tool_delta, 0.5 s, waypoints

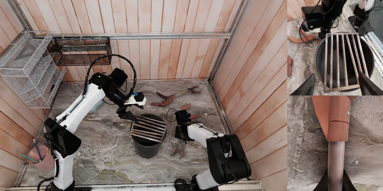R 227 868 410, 18 93 31, 96 -10 -26, 22. L -31 622 406, 72 65 -26, -33 -2 -95, 72. Camera 884, -1 77 64, 100 1 0

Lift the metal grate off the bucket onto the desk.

R501500497500500500529 L496498538501501496499
